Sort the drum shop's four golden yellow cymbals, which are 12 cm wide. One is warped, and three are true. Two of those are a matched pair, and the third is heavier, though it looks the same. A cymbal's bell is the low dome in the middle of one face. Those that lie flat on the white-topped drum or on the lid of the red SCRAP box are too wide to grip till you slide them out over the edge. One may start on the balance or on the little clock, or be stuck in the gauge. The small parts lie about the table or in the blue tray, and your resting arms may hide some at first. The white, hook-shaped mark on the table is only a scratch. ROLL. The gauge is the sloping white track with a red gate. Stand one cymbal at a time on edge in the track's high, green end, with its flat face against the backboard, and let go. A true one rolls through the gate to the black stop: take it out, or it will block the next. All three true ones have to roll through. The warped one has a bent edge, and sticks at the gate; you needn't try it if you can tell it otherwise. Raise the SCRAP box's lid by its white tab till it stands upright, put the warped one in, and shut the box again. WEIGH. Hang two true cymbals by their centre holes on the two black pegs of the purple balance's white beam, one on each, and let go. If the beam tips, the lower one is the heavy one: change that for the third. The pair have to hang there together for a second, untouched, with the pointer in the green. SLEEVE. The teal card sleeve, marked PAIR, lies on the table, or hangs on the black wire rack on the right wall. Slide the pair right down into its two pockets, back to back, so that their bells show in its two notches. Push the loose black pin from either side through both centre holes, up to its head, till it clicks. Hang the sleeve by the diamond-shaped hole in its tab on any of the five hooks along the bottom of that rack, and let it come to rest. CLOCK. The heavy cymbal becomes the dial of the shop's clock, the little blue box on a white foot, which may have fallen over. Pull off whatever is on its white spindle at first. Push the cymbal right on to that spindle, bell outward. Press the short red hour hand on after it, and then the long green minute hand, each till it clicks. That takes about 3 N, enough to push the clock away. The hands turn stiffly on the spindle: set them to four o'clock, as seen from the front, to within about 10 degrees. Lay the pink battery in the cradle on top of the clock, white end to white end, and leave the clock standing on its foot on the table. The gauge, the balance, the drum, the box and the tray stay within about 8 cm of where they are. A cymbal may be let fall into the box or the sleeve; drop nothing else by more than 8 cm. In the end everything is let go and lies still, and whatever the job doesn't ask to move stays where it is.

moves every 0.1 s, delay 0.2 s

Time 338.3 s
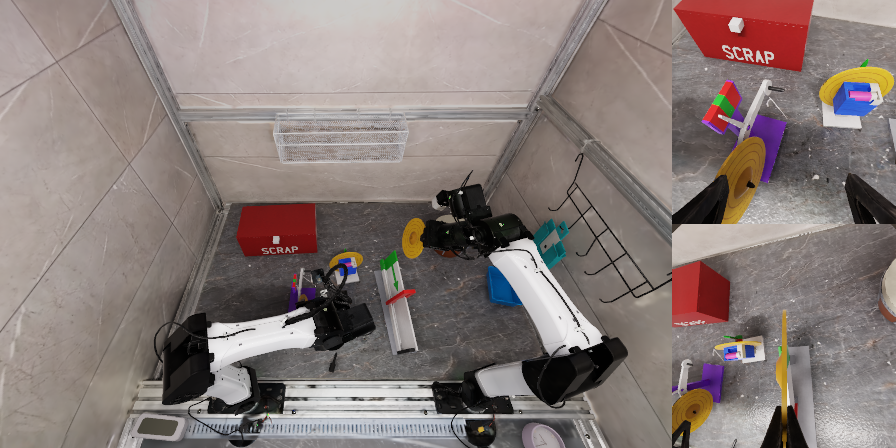C550 R556651364473582550596527507003 L487681335480563575596499527087

R476496491498499491498
R473497490499499495498
R482496492
R491493498501501500498
R498490503503503501498
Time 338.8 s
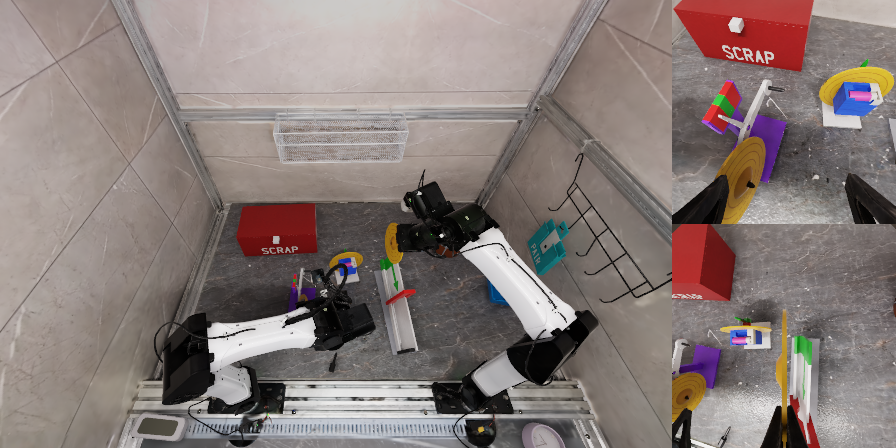C550 R543652362477586545597517516003 L487681335480563575596499527087

R500497510506503502498
R501506517508503504498
R506521516506503503498
R510525511504502502498
R510517509504501502498
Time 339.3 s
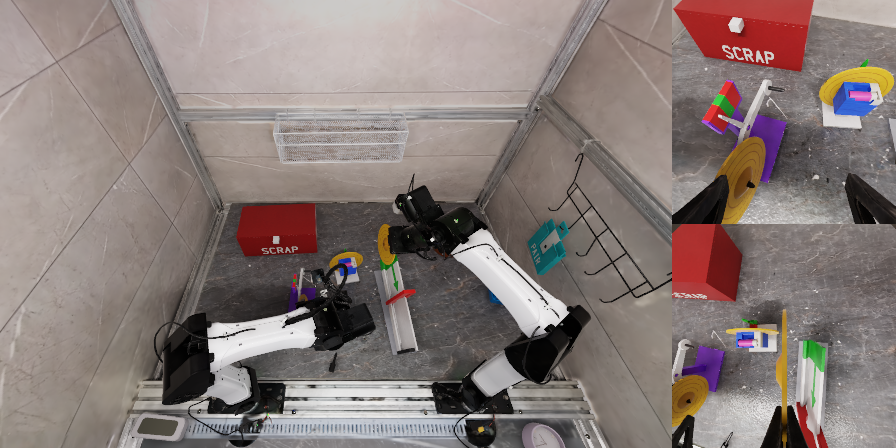C550 R539656363476586546597518517003 L487681335480563575596499527087

R505501507506500503498
R505497505505500503498
R507497502504500502498
R510501499
R509502498501501501498
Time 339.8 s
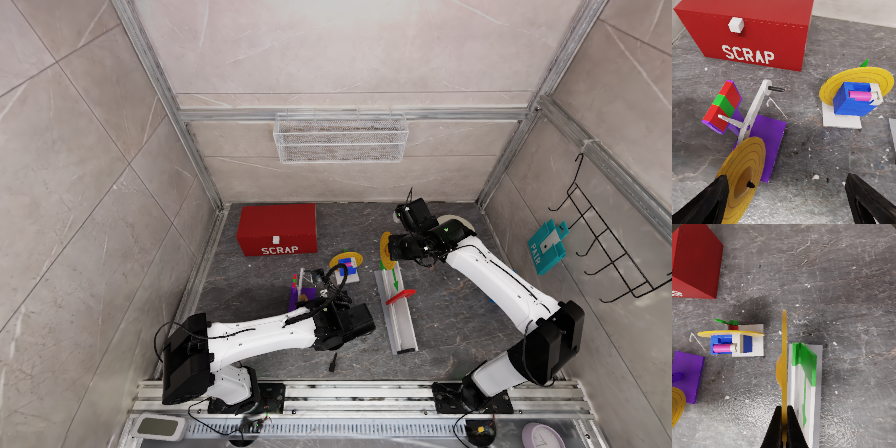C550 R542668366478586546597516516003 L487681335480563575596499527087

R508500498
R507497499
R506494499
R506493498502501502498
R505493498501501501498
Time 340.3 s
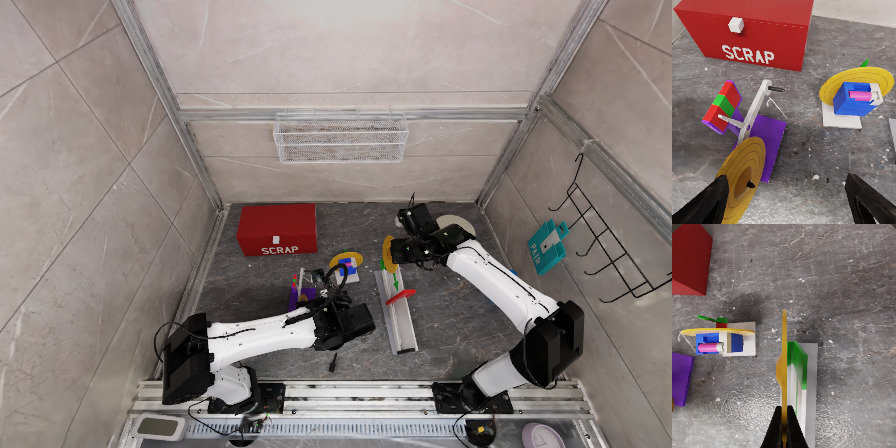C550 R545672366480587545598515515003 L487681335480563575596499527087

R507496496
R507497496
R507496496
R505492497
R503489498
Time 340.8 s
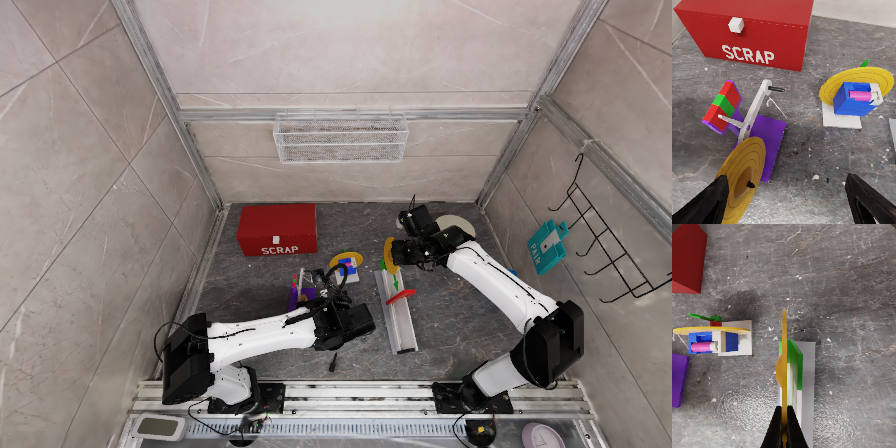C550 R546675366481587544598515514003 L487681335480563575596499527087

R503489498
R503489497
R503491497
R502494498
R501499498
